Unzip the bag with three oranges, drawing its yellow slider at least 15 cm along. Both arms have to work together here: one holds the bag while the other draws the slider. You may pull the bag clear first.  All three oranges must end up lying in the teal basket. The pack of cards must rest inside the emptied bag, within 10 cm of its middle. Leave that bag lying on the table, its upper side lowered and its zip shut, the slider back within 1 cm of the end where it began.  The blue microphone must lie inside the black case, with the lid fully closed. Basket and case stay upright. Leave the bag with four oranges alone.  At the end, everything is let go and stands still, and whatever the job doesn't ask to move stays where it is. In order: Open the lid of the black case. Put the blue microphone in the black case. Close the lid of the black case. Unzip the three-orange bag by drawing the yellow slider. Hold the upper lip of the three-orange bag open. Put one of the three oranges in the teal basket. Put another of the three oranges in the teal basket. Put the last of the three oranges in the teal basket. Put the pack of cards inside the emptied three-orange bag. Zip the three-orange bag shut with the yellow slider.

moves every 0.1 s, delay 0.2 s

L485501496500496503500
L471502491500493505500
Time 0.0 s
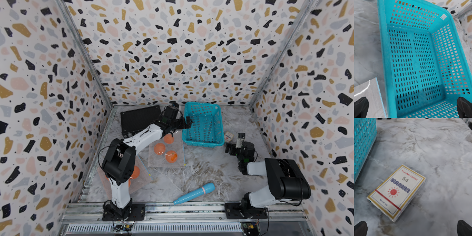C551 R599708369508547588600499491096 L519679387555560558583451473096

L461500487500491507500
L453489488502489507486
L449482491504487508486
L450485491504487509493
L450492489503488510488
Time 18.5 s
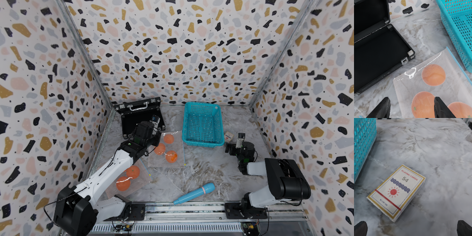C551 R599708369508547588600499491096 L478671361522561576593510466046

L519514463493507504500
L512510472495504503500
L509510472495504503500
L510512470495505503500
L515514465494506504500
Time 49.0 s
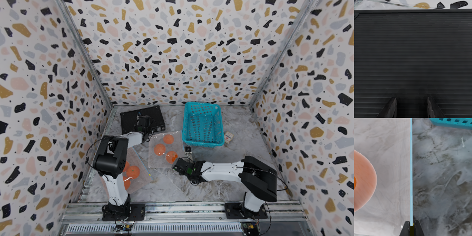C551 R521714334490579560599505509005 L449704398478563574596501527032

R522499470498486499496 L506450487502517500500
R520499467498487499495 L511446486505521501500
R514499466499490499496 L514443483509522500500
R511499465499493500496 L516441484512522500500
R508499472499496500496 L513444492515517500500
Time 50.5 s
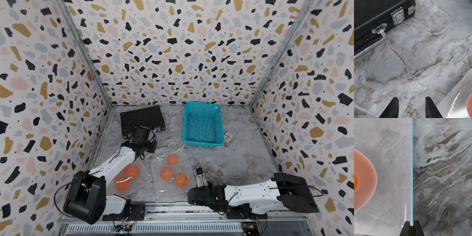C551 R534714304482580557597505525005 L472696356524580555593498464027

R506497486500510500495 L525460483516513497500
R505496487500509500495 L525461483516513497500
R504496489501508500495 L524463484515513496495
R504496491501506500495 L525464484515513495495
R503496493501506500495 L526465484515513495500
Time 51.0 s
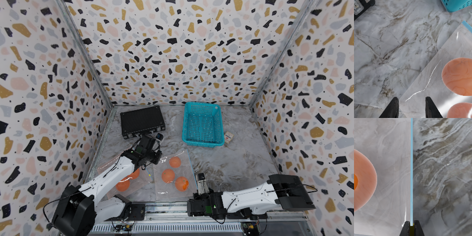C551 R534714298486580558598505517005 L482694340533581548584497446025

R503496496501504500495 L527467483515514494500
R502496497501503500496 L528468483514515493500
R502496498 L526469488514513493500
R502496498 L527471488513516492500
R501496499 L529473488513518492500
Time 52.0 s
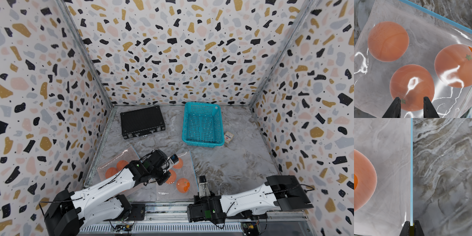C551 R536714296490580559599503513005 L495698315548585523550495414023

R494496501500501503496 L510496516512502492500
R493497501 L506499514510501494500
R493497501 L504501513509500495500
R492496501500500503496 L501503511508499497500
R492496501500499503496 L499504510507499498500
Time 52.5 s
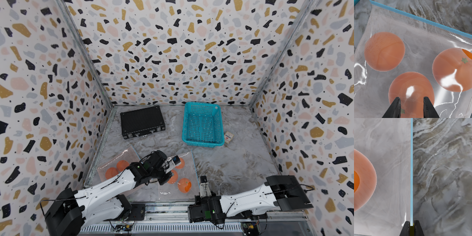C551 R537714296492580559599501512005 L500699317557578526545496411023

R492496500500499503496 L496507509505499500500
R492496500501499503496 L495510507504499501500
R492496500501499503496 L493509506503498502500
R493497500501500503496 L492509505503498503500
R493497501501500503496 L490509504502498503500
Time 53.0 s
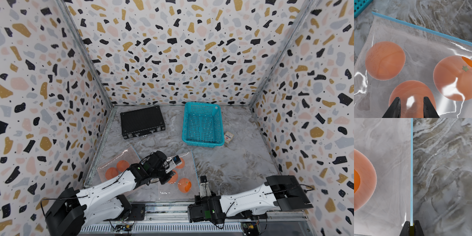C551 R537714296492581559599501512005 L502699319561574528544498410023

R493497501501500503496 L490509504502498504500
R494497501501500503496 L490509504502498504500
R494497501501500503496 L490509504502498504500
R494497501501500503496 L490509504502498504500
R494497501 L490509504502498504500
R495498500 L490509503502498504500
R495498500 L490509503501498504500
R495498501 L490509503501497504500
R495498500 L490509503501498504500
R495498500 L490509503501498504500
R495498500 L490509503502498504500
R496498500 L491509503501498504500
R496498501 L491509503501498504500
R496498501 L491509503501498504500
R496498501 L491509503501498504500
R496498501 L491509503501498504500
R496498501 L491509503501498504500
R497498501 L491509503501498504500
R497498500 L491509503501498504500
R497499500 L491509502501498504500
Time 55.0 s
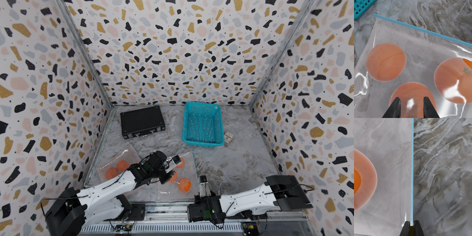C551 R536714296491580559599503511005 L502699319561574529545499410023

R497499500 L491509502501498504500
R497499500 L491509502501498504500
R498499500 L490509503501498504500
R498499500 L490509503501498504500
R498499500 L491509502501498504500
R498499500 L491509502501498504500
L491509502501498504500
L490509503501498504500
R497499512500500504496 L490509502501498504500
R496498524499501507496 L490510502501498504500
R496498535499501509495 L491510501501498504500
R496499540498500510495 L491510500500499504500
R498502540498498507495 L489512498499499505500
R497504539496497505495 L488513498499499506500
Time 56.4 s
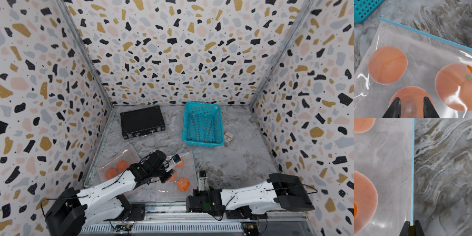C551 R534712306487578561599510508006 L502698321561573531546499411023

R497505529495497504495 L488513497499499506500
R495507527494497505495 L488514497499499506500
R494510528492497506495 L487514497498499506500
R493511524492497506495 L487515496498499506500
R492511524491497506495 L487514496498499506500
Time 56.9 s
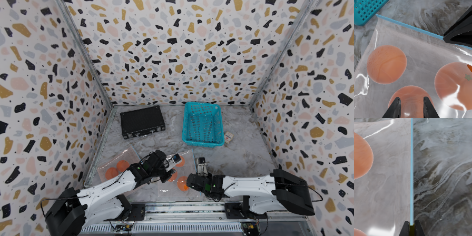C551 R534711323486576564599512508006 L502698321562572531546500411023

R492510525490496506495 L486514496499499507500
R491510525490496506495 L486514497499498507500
R491510521490496506495 L486514497499498507500
R492511511490496506495 L486514497499498507500
R492511505489496507495 L486514497499498507500
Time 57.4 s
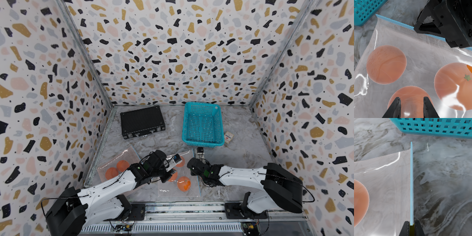C551 R533711338486575565599513507006 L503698321562572531545499411023

R493511498489496507495 L486514497499498507500
R493511493489496507495 L485514497499498507500
R493511489489496507495 L486514497499498507500
R493511489489496507495 L486514497499498507500
R493511489489496507521 L485514497499498507500
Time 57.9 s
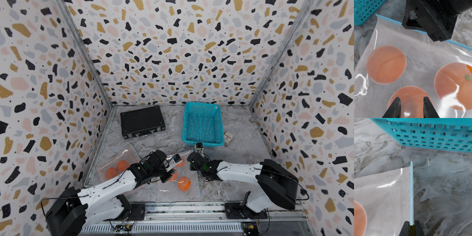C551 R532711342486575565599513507006 L503698321562572531545499411023

R493511488489496507521 L485514497499498507500
R495513486488495505516 L486513497499499506500
R511532473483494495500 L488509499500498505500
R521544468480493488500 L488509499500498505500
R521543468481494487500 L488509499500498505500
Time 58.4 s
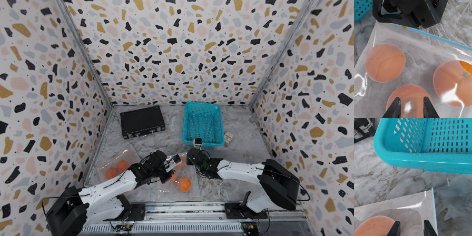C551 R525703347474566571595529508026 L502699320561573530545499411023

R524523461483494488500 L488508499500498505500
R525500455486496489500 L488508499500498505500
R522493462490497491500 L488508499500498505500
R517497473492498492500 L488508499500498505500
R517512482492499490500 L488508499500498505500
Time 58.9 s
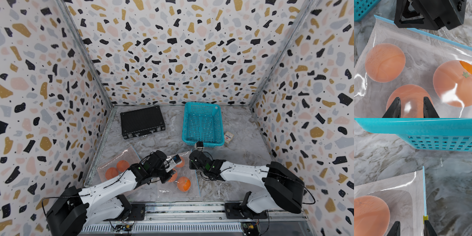C551 R528703339472573563595528509026 L502699320561573530545499411023

R516518485492499489500 L488508499500498505500
R513516487493499490500 L488508499500498505500
R512515488493499491500 L488508499500498505500
R511513489494499491500 L488508499500498505500
R509510491495499493500 L488508499500498505500
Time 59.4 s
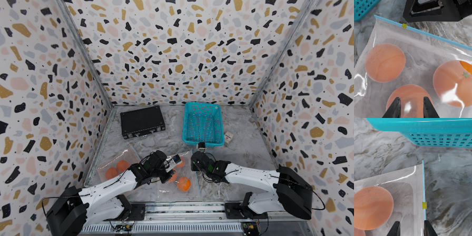C551 R530703336475575561596526508026 L502699320561573530545499411023

R506506493497499495500 L488508499500498505500
R503503497498499497500 L488508499500498505500
L488508499500498505500
L488508499500498505500
R498497501 L488508499500498505500
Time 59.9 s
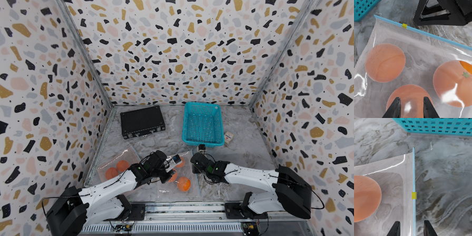C551 R533706334479579557598519508026 L502699320561573530545499411023

R498497502 L488508499500498505500
R498497502 L488508499500498505500
R499498501 L488508499500498505500
R499498501 L488508499500498505500
L488508499500498505500
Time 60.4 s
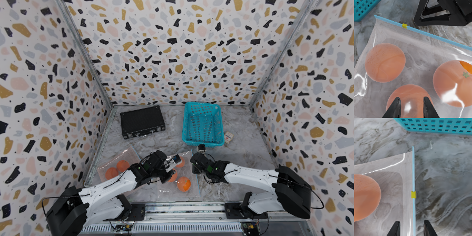C551 R533706334479579557598520508026 L502699320561573530545499411023

L488508499500498505500
R502488501503496500500 L488490499500498505500
R504476501505493500500 L488472499500497505500
R514471502507486499514 L492470499497491508500
R523472503509482498514 L498470501496484509500
R535480502509479496522 L512466509499478507500
R541491497508476493515 L522461518501474504500
R529500494505479493508 L520461524506477499500
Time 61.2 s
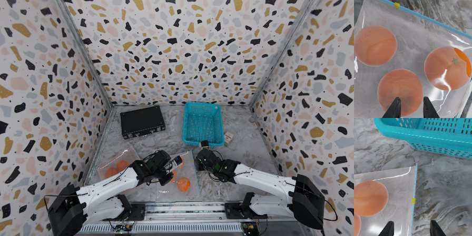C551 R538694336469572562595521523046 L500699313545587519551493414023

R526499492504477493513 L525458527508476497500
R527499492504475493513 L531458526508475497500
R524502491502480495507 L531459526509479495500
R524500490503477496513 L535461525508478494500
R523501489503473496513 L535462523507476496500
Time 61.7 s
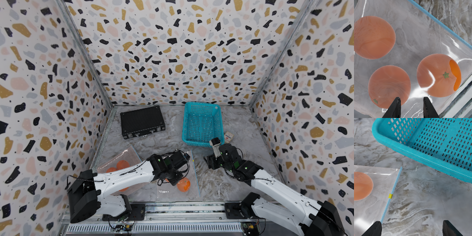C551 R553688339462568562591513541066 L508695313527594520568496427023

R530500492504471496519 L544464524505473497500
R526497491505468497513 L547467521505473497500
R518494492506464499509 L540473520504471497500
R514490496507463501500 L536477518503471498500
R512491500508462502500 L532482517502472499500
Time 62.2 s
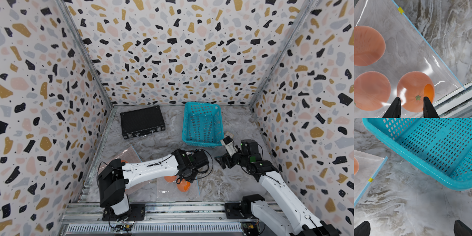C551 R568687340452569555579507561091 L522693314511598519585501448023

R510493501508463503500 L530486516502472499500
R501495496507471504500 L526491515501473499500
R493494491506480505500 L524495513501473499500
R488495487504487505500 L521498512500475498500
R490496489501492505500 L518498510500478497500
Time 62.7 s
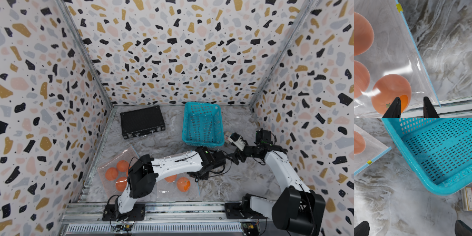C551 R576686344438567541556502583092 L531698314493599512597510477023

R492496492500495504500 L516496510501482496500
R493497493499497504500 L515493511502485495500
R495497495499498504500 L516491512503488493500
R497498497 L515490513504490493500
R498499498 L515489514505491492500
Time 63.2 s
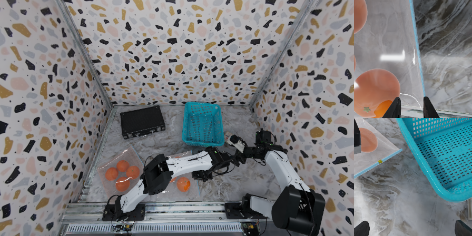C551 R574685342433564537550502587092 L532705312482598502598518497023

L516489515505492492500
L516490515505492492500
L517490516505493492500
L516488517506495491500
L515485518506497491500
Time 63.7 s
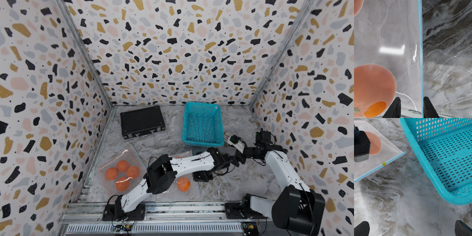C551 R573685341432563536549503587092 L533708310479598497598521505023

L515483519507498490500
L515483519507498490500
L515483519508499490500
L515483520508499490500
L513484519507499491500
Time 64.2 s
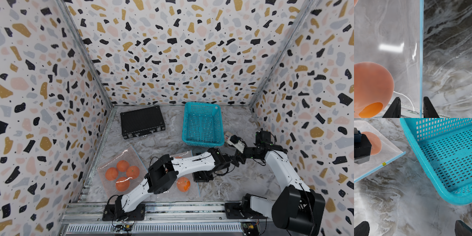C551 R573685341432563536549503587092 L533709310479598496597521507023

L511486516507500492500
L507489511506500495500
L505490505504501496500
L503491502502501497500
L502492500
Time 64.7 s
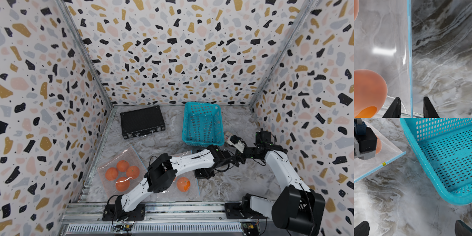C551 R573685341432563536549503587092 L536707315485599501598515510023

L501496499
hold
L500501498
L500501498
L500501498
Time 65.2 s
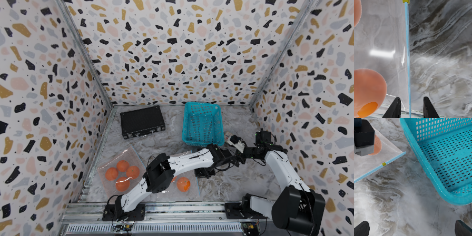C551 R573685341432563537549503587092 L537704315487599502599512510023

L499502499
L499502499
L499502499
L499502498
L499502499
L499502499
L495512499
L492523499
L491529499
L495527501
L501519504502500496500
L502516505502500496500
L503511505502499496500
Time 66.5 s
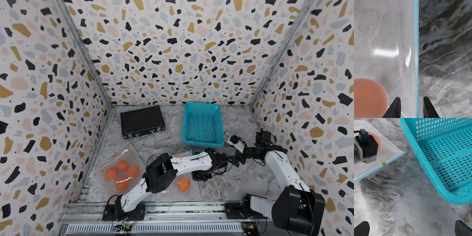C551 R573685341432563537549503587092 L533715313483599500598517508023

L502508505502499497500
L500505505
L499502504
L498501504
L497501504
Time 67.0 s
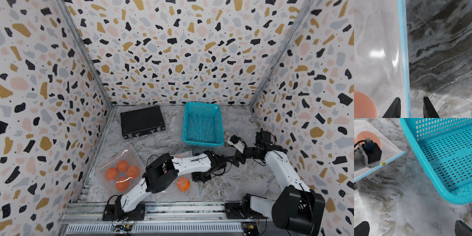C551 R573685341432563537549503587092 L534718314486599502599514508023

L497501503501499499478
L497501503501499499478
L499502503501499499493
L499503503
L499502503
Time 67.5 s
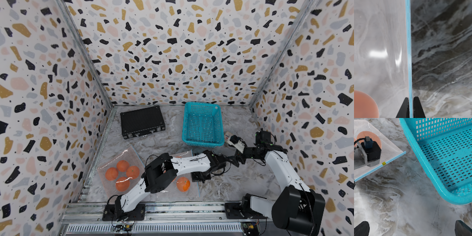C551 R573685341432563537549503587092 L534717314487599502599513508003

L499502502
L500493502500500496498
L500484501501500491498
L499470501502500485498
L501456500502500479498
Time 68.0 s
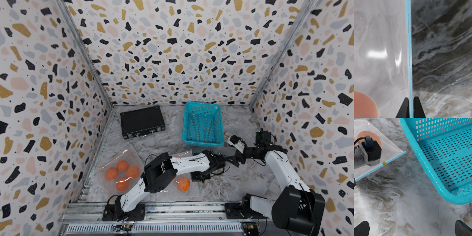C551 R573685341432563537549503587092 L533717315489599502599511509003

L506462498501501481498
L506461497501502480498
L504464496500502479498
L502475494499502484498
R490501489500496498500 L502471495499502483498
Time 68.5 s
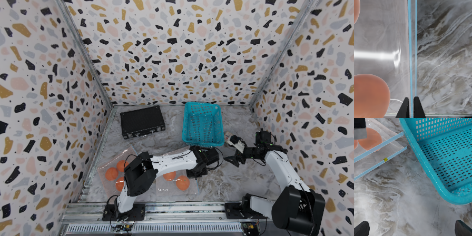C551 R573685341432563537549503587092 L530703316511599507599488511003

R480502478500491497500 L503472495500503482498
R472503469500488496500 L500471494500503481498
R468505466499486496500 L498467495500503480498
R468509467497486495500 L498466495501504479498
R468511468496487495500 L498467495501504479498
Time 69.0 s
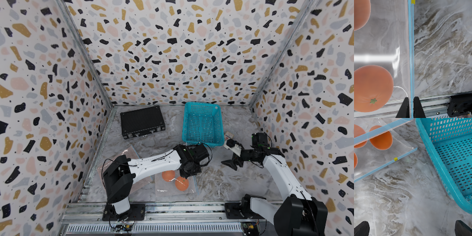C551 R565685334430565531539499592092 L526692315530595508595469511003

R468512471496488495500 L497469495501504479498
R468511474496489495500 L496469495501504479498
R467510478498489495500 L496469495501504479498
R466508481499489495500 L495469494502505479498
R466508482499490496500 L494470494502505478498
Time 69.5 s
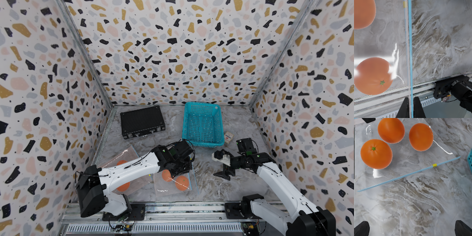C551 R550689320429570512517501599092 L519682315550586511585449512003

R465507483499490496500 L493470494502506478498
R464508484499491496500 L492470494503506478498
R466508485499491496500 L493472493503506479498
R469505490500493497500 L494475492502507481498
R473501495501495498500 L498477493502507483498
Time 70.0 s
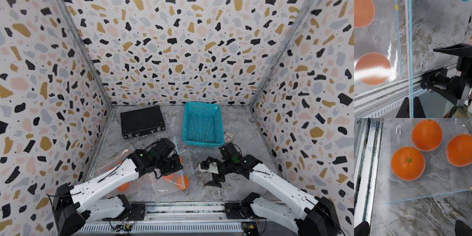C551 R536693309433574495496503600092 L510674314567573514572431511003

R481497502502498500500 L498480493502507485498
R487492507503500502500 L498483492501507487498
R491491509504501502500 L497484492501507489498
R492492508503500502500 L498486492501507491498
R493492507503500502500 L500488492501507492498
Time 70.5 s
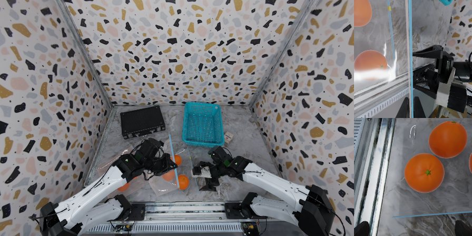C551 R531695306436576491492505600092 L504670314576563516562422510003

R493492507503500502500 L500490491500508493498
R494493506503500502500 L499490491500507493498
R496496503 L499491491500507493498
R498499501 L500491490500507494498
L502493491500507495498
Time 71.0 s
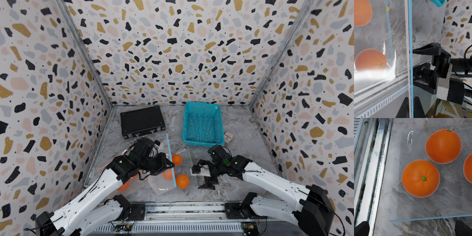C551 R530693308434575493492502600092 L501668314579559516558419509003

L505494492500507496498
L506494492500506496498
L506494492500506497498
L506494493500506497498
L505495494500505497498
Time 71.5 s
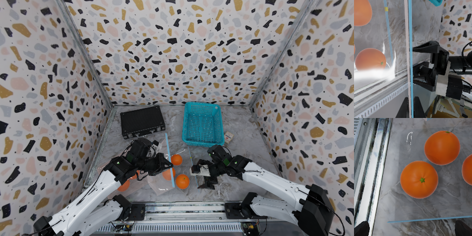C551 R530693308434575493492502600092 L500667314580557516557418508003

L505495495499504497498
L504496497499502498498
L503497499
L502497501
L501498502
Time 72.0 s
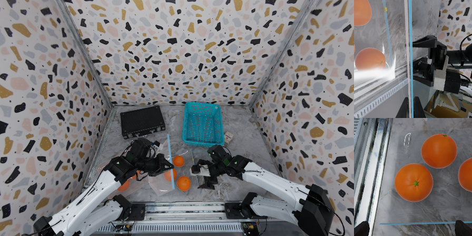C551 R530693308434575493492502600092 L501666312582556512555417506003

L501498502
L501498502
L500498501
L500498501
L500498501
L500498501
L500498501
L500498501
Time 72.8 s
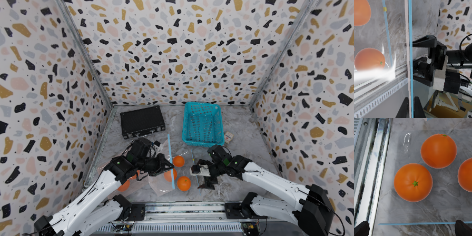C551 R529693308434575493492502600092 L501667312582555512555417506003

hold
hold
hold
hold
hold
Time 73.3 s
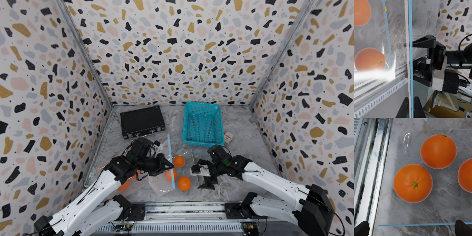C551 R529693308434575493492502600092 L501666312583555512555417507003

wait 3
R492512500
R484525499
R483529499
R483536499
R480535502500501500500
R478534502
R479532502
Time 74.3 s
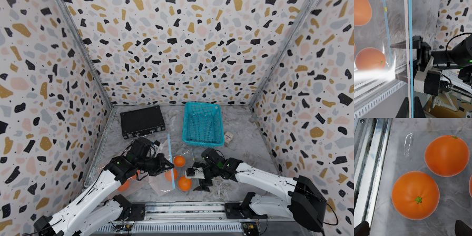C551 R522702307435575491489503599092 L501666312583555512555417507003

R482525502
R484521502502502501500
R490517502
R494515501
R499512500
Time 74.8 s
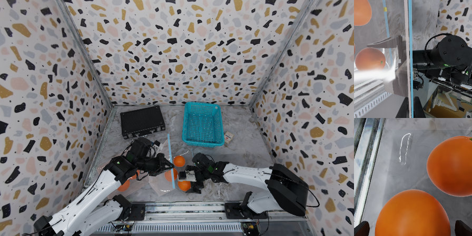C551 R514711307435575491489502599092 L501666312583555512555417507003

R502510499
R505510498499502499468
R506511498499501498468
R507511497499501498483
R506510497499501498489
